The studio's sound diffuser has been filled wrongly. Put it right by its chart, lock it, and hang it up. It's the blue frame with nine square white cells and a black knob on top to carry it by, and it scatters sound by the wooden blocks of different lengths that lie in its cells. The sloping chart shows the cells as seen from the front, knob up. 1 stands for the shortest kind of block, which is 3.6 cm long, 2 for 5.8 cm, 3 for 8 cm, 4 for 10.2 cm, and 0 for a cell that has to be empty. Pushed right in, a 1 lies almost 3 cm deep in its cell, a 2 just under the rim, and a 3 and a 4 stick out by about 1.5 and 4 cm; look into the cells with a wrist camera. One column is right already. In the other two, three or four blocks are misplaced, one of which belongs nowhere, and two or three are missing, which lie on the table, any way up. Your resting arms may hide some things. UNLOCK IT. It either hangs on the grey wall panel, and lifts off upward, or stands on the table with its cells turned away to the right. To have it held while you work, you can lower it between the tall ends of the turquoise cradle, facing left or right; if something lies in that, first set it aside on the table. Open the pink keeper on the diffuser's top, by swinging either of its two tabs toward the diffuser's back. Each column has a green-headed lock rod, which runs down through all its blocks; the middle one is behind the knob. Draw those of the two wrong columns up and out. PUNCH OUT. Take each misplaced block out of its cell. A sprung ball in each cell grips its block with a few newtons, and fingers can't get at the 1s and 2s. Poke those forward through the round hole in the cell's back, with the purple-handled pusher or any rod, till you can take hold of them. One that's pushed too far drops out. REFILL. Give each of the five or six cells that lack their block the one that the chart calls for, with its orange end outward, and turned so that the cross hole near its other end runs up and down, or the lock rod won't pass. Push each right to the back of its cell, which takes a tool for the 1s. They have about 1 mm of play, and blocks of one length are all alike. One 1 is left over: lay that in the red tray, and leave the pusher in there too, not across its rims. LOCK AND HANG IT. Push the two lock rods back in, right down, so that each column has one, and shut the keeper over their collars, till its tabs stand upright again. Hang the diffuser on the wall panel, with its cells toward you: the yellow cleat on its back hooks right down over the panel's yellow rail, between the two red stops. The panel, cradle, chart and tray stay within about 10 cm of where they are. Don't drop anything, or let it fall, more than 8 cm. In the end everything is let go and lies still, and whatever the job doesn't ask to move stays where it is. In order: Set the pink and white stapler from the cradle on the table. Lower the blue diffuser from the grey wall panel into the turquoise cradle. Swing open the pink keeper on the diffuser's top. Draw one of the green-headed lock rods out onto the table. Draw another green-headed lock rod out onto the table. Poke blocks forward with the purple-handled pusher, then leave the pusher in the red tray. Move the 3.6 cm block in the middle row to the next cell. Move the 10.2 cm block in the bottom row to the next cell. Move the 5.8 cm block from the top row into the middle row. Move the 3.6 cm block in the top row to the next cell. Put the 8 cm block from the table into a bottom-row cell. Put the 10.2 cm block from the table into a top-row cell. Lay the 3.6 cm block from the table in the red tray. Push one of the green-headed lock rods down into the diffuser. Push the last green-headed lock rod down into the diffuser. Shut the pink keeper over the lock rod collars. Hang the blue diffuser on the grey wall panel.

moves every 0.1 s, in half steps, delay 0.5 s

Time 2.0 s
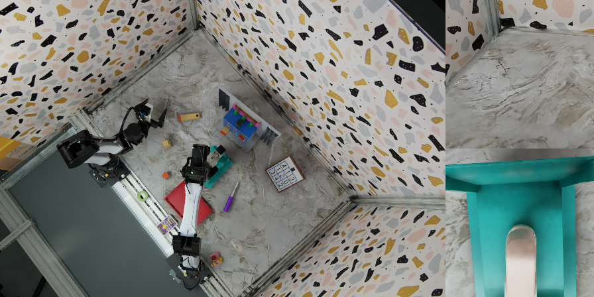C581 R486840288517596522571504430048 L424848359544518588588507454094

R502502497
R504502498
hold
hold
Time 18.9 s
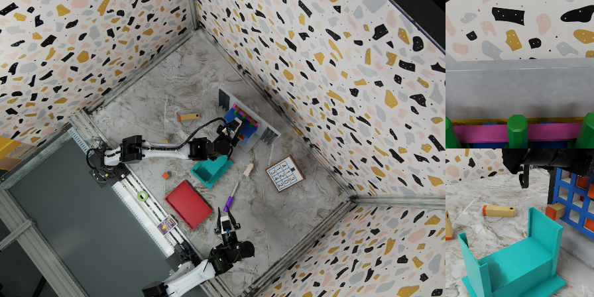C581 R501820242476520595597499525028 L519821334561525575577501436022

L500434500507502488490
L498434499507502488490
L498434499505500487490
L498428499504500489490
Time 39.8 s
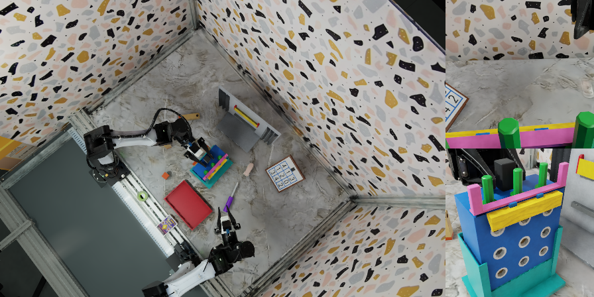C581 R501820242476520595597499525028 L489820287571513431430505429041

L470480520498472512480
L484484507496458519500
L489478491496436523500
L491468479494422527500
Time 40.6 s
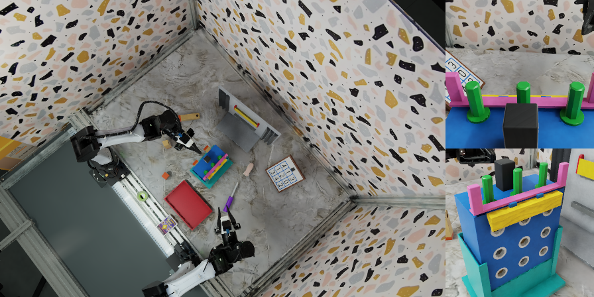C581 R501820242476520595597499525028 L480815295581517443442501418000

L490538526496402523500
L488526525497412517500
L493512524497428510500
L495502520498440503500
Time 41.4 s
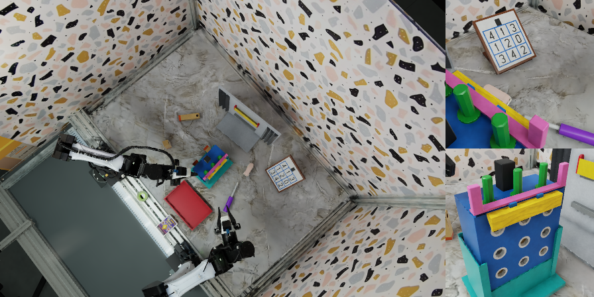C581 R501820242476520595597499525028 L476814275594535502502500400000

L521488524497484494500
L517480523495486493500
L511476525496486491500
L508474526496486491500
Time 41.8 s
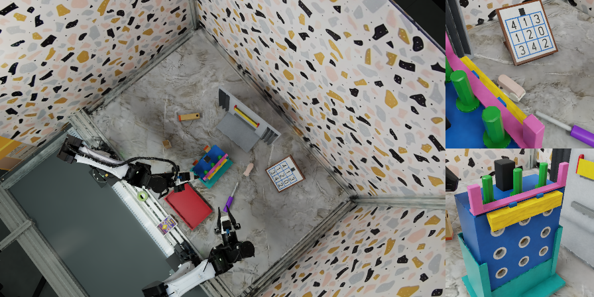C581 R501820242476520595597499525028 L479818274591538514515502401000

L504474525496486491500
L504478525497486494500
L504478525497486494500
L504478525497486494500
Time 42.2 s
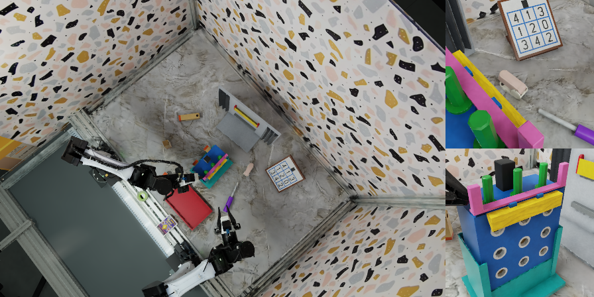C581 R501820242476520595597499525028 L481820274591539515515502401000

L503482523497488494500
L501490514498492496500
L499494506
L499496502
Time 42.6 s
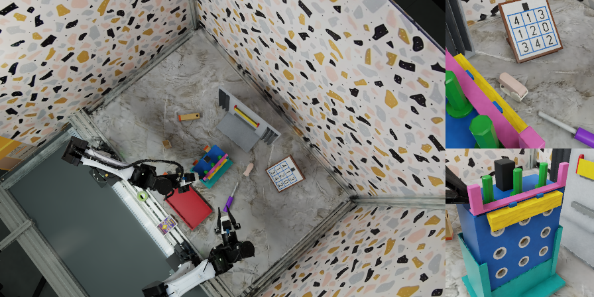C581 R501820242476520595597499525028 L481819274591538516516502401000

hold
hold
hold
L502498497
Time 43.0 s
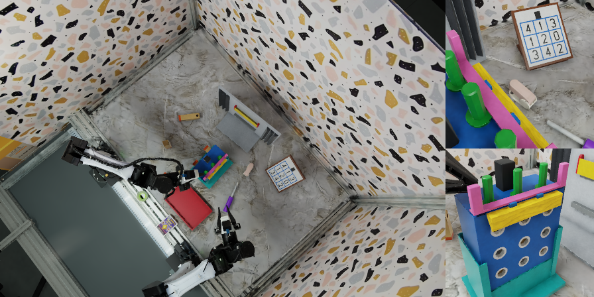C581 R501820242476520595597499525028 L482818277591536520522501402000

L504498493
L507498488
L511502485
L510508483
L511512481
L512512479
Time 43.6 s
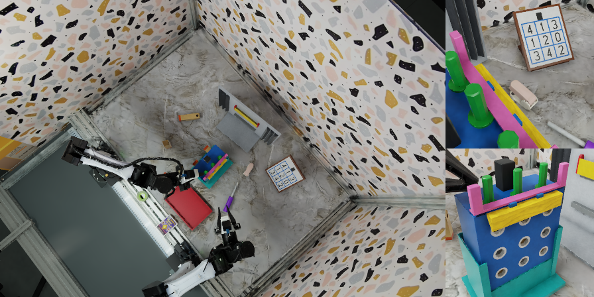C581 R501820242476520595597499525028 L482817277591536520522500402000

L510510478
L510512478
L509512480
L508512477
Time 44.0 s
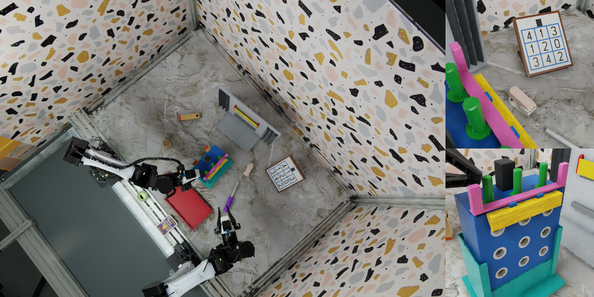C581 R501820242476520595597499525028 L483816277591535521523499403000

L509514473500506504500
L511514469500506504500
L511514469500506504500
L513516466500508504500
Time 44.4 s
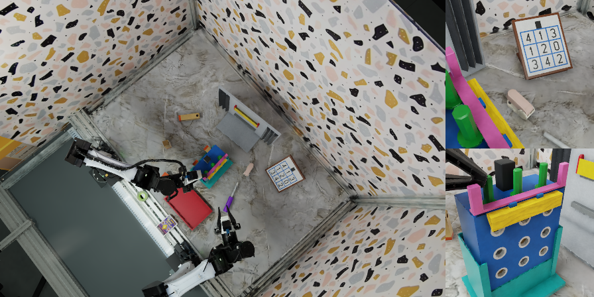C581 R501820242476520595597499525028 L485815276591534522524499403000

L511518465500508504500
L510520467500508504500
L508524466500508504500
L509526464500508504500
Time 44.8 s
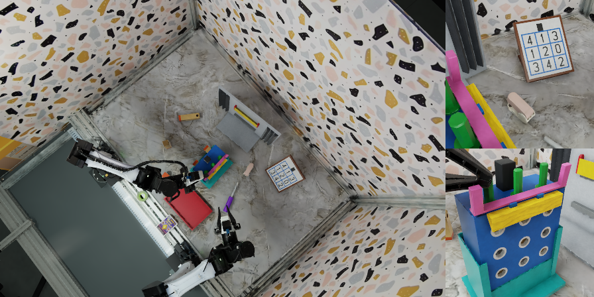C581 R501820242476520595597499525028 L487815275591534524525500403000

L508526466500508504500
L507528467499510506500
L503528470499510506500
L503528471499510506500
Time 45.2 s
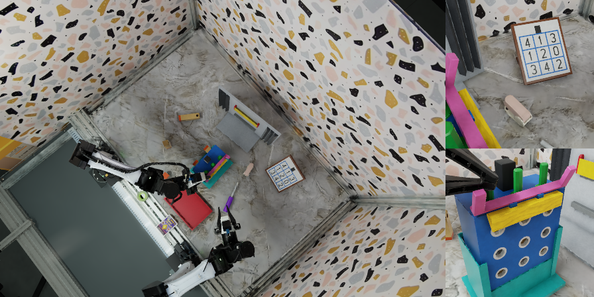C581 R501820242476520595597499525028 L489815274591534524526500403000

L502526473499510506500
L502526473500510507500
L500526472500510507500
L502526473500510507500
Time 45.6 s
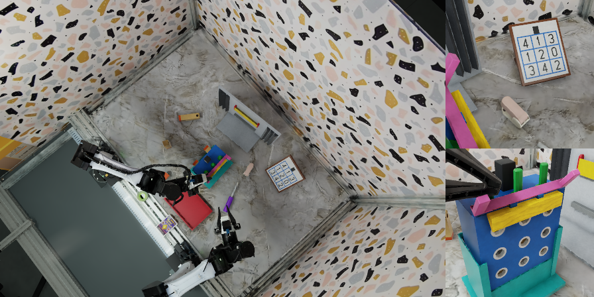C581 R501820242476520595597499525028 L490816273591533524526499403000

L500524477501508505500
L498520483501508505500
L499512490500504504500
L497510498
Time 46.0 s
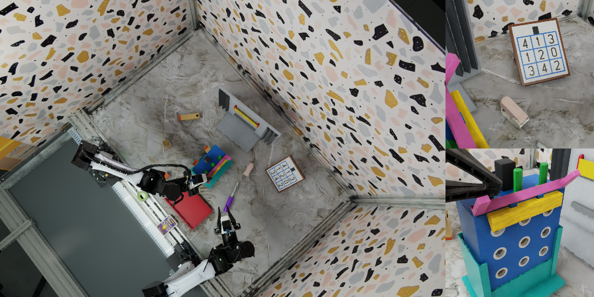C581 R501820242476520595597499525028 L490816272591533524526499403000

L498508503
L497508505
L497506505
L497506505
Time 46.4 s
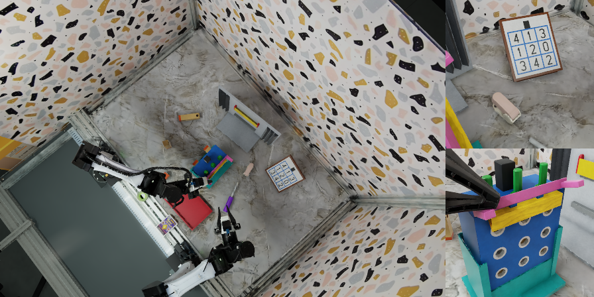C581 R501820242476520595597499525028 L490818269592535520522499402000

L497506505
L498506503
L498504503
L498504503
L498502503
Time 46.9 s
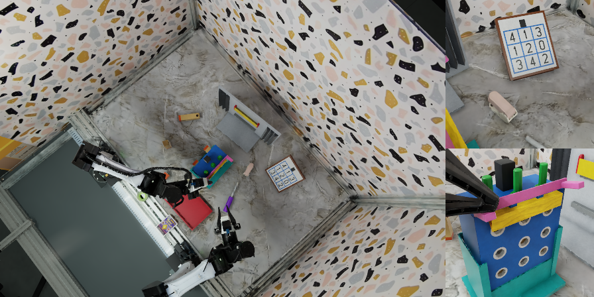C581 R501820242476520595597499525028 L490818269592535520521499402000

L498502503
L498502503
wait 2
L489494503502498501500
L478486501502498504500
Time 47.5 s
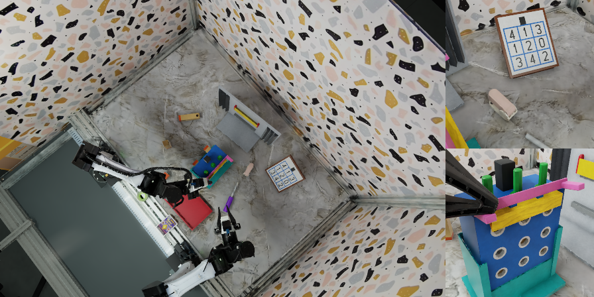C581 R501820242476520595597499525028 L490819269591536520521499402000

L462466501
L448442498
R499500513493502500500 L437428501499502495500
R498502527486502501500 L434418506496504486500
R494490559475500499500 L437424522493518480540
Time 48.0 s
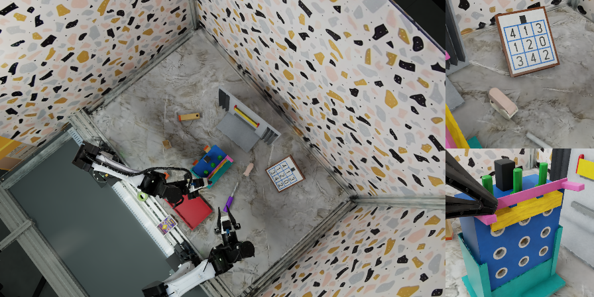C581 R501820242476520595597499525028 L490820269591537520522500402000

R491480585465496496500 L437440533495530476540
R487472599463494493500 L439458555497548468530
R489472600461494492500 L441458575497560457505
R492482583466496492500 L440464581499568449500
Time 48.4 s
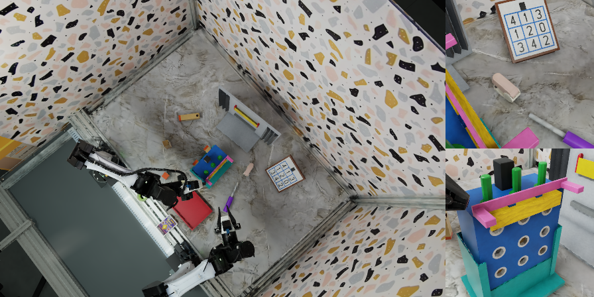C581 R501820243476522595597500525028 L481815267590540518519502402000

R493488568469498494500 L441462567502576444500
R495498545475500495500 L444476549505580443500
R496500532481498496500 L441488538509584443500
R496502519489498496500 L443502527512580447500
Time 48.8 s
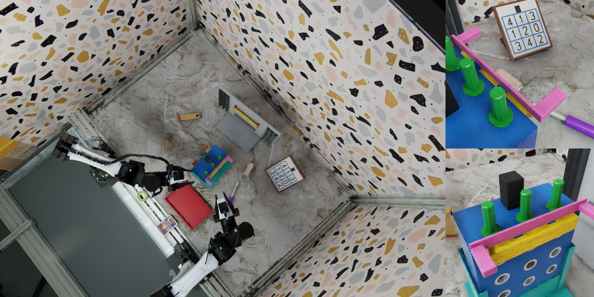C581 R497813259469536588594499534028 L469817280593536506507498400043

R497500514493498496500 L444508521515574449500
R498500508 L453504514517562454500
R499498506 L460498514518550460500
R500500504 L470482508521538464500
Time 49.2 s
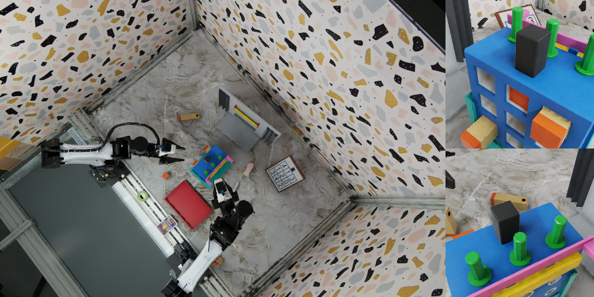C581 R496809270467547582593501536028 L460825301596523484486493401043

R500500504 L478478506520528470500
R500500504 L484478500517520475500
R498500503 L490480501515514481500
L493480500513510485500
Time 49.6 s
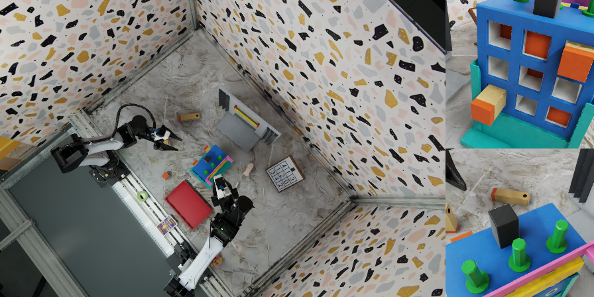C581 R496809271467549581593501537028 L454836310592512463464489407043

L494478499512506486500
L496478500512506486500
L497478501512504486500
L497480501511504488500
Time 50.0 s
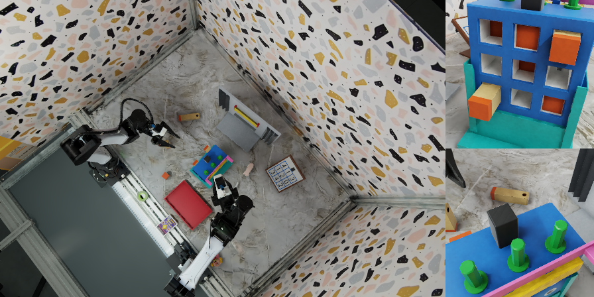C581 R496809271467550581593501537028 L452837311589506455455493411043

L496482502511504488500
L498484503510502490500
L499486502507502492500
L502490501505502496500
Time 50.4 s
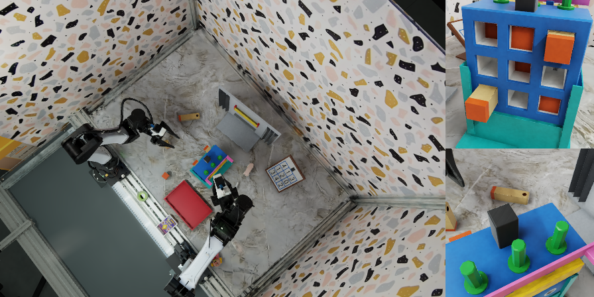C581 R496809271468550580593500537028 L452837311588506453454494412043

L502494501
L502496504
L502496504
L502496504
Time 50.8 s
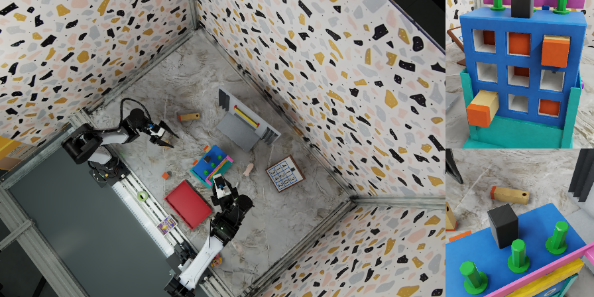C581 R496809271468550580593500537028 L451835311588504453453499412043

hold
hold
hold
hold
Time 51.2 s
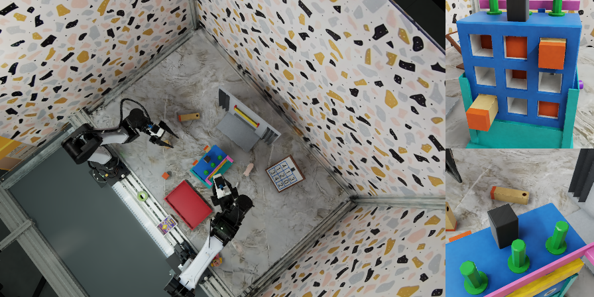C581 R496809271468550580593500537028 L451834311588503452452501412043

hold
hold
hold
R499502513502502501500
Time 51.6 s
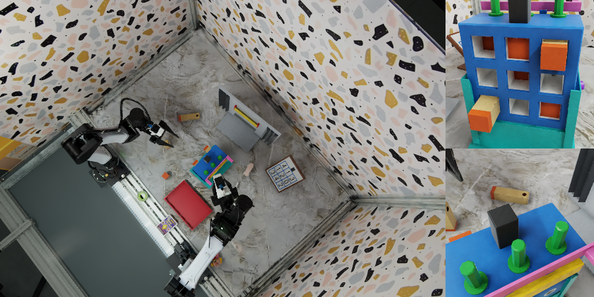C581 R496809271468550580593500537028 L452834311588504452452500412043

R498504527503504499500
R494516547
R490528561503506499500
R489538563502506501500
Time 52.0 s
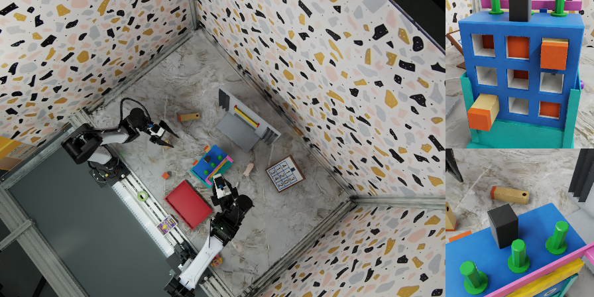C581 R495809272467550580593500537028 L452834311588504452452500412043

R490542559499506502500
R496538544499506502500
R497532533499506502500
R501524519
R502522513
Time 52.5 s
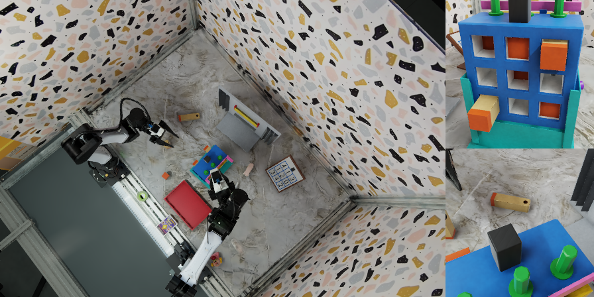C581 R492811279467549581592499539028 L452834311588504452452500412043

R504520509
R504522505
R505522503
R503520502
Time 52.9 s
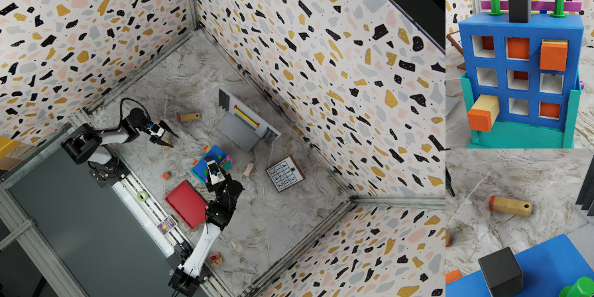C581 R490815285467549581592499538028 L452834311588504452452500412043

R503520502
R503520502
R502518501
R502510501
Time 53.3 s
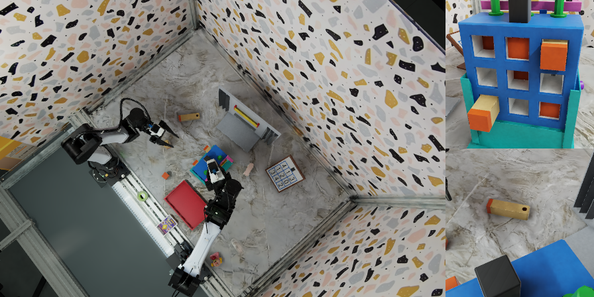C581 R490815286468549581593499538028 L452834311588504452452500412043

hold
hold
R500498500500498500472
R500500500499498502472
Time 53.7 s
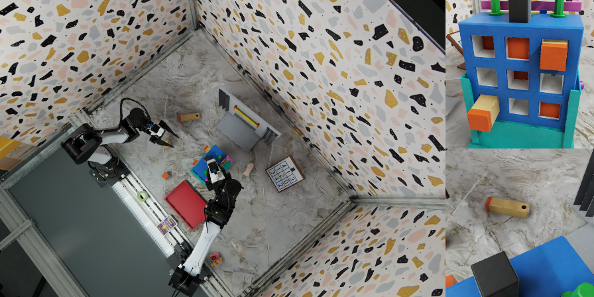C581 R490817286468549581593500537028 L452834311588504452452500412043

R500500500499498502489
R500500500500498500490
R500500500499498502490
R499500497499498502490
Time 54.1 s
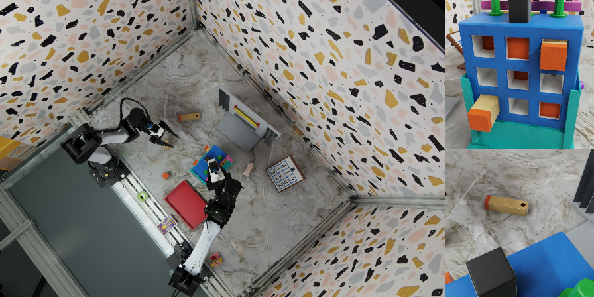C581 R490817286469549581593500536011 L452834311588504452452500412043

hold
hold
hold
hold
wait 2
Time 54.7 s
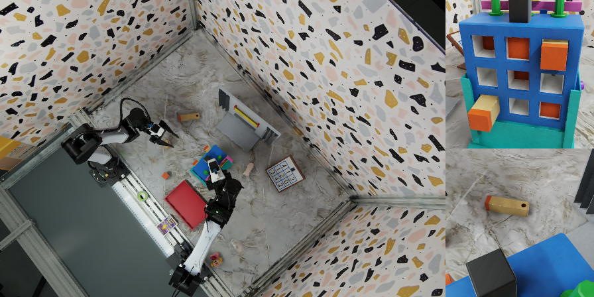C581 R490817286468549581593500537010 L452834311588504452452500412043

R498490496497500501490
R499480495496500502490
R500462493495500504490
R498446492495502504490
R497420489495502504490
R498404487494502506490
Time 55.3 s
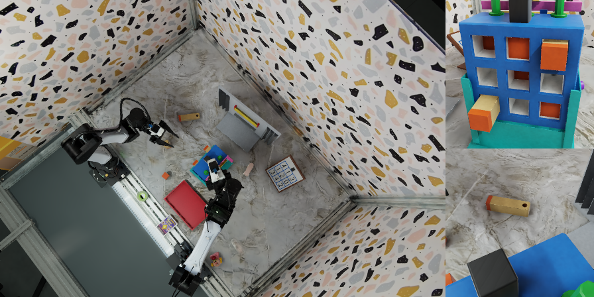C581 R490817286468550581593500537010 L452834311588504452452500412043

R497390489495502504490
R497388489495502504490
R501406491495504504490
R502420492496504502490
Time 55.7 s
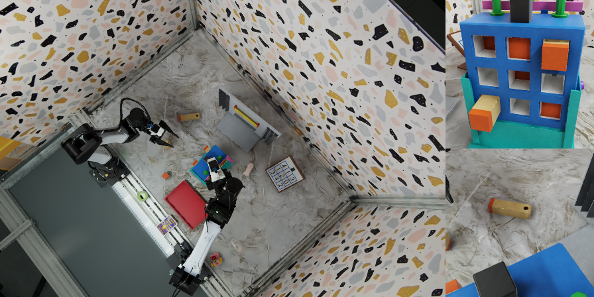C581 R490810286467550580593501538010 L452834311588504452452500412043

R503444495
R504458498497502501490
R504474498
R504484498500502500490
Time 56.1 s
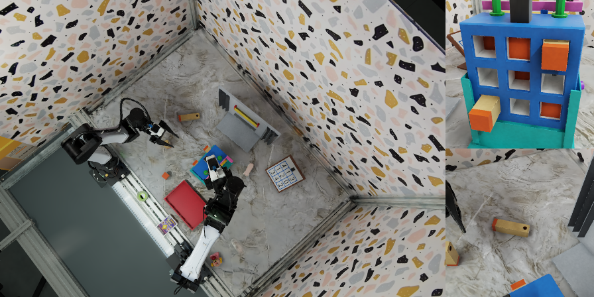C581 R490789286467549580592500538010 L452834311588504452452500412043

R504490498
R504492498
R504490500
R504488500
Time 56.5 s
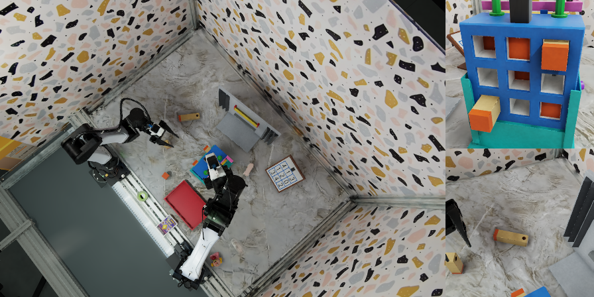C581 R490781286467550580593501538010 L452834311588504452452500412043

R504488500505502499490
R504488500505502499490
R504488500505502499490
R504488500505502499490
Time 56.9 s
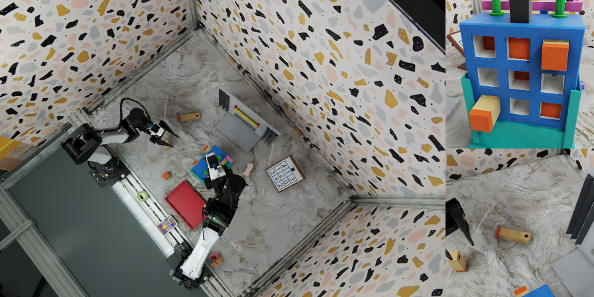C581 R490781286467551579593502538010 L452834311588504452452500412043

R502490501
R500490500
R498494499
R499496497
R498498496
R498498496
R498498496
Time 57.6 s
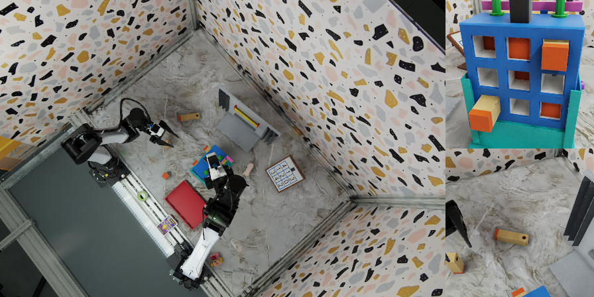C581 R491780287467550580593501537010 L452834311588504452452500412043

hold
hold
hold
hold
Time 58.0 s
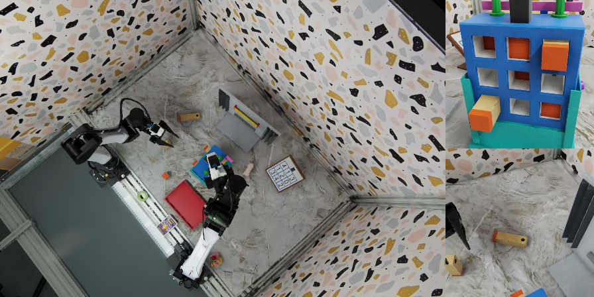C581 R491780287467549581593501537010 L452834311588504452452500412043

hold
R505500487498498499490
R510498474496496500490
R526492459496498500490
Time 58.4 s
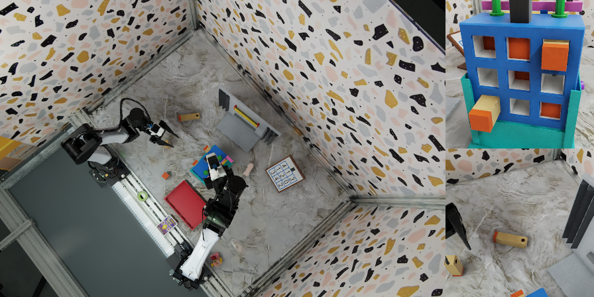C581 R491779286468549581593500537011 L452834311588504452452500412043

R533486450497498498490
R543500458491502495490
R547522467485506494490
R559566485474512492490
R576608500462518490490
R596654502447524488490
R606686496436528487490
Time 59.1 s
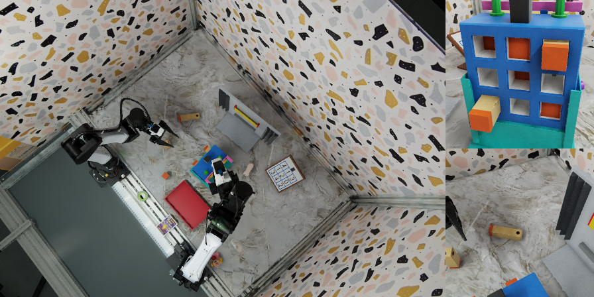C581 R497777280471550581594500534010 L452834311588504452452500412043

R608700477428528484490
R605698461425526482490
R597690443424522480490
R592688428421518480490
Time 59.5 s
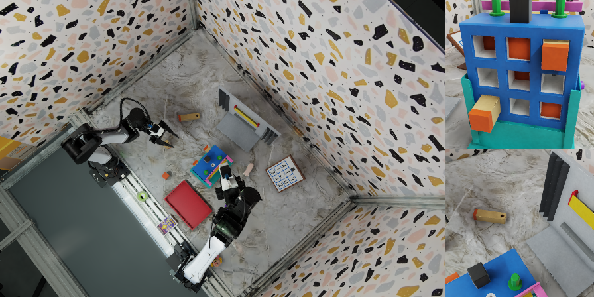C581 R505784278479559578596498527010 L452834311588504452452500412043

R583684407416512482490
R578678395413508483490
R569670376408504484490
R561662362404500487490
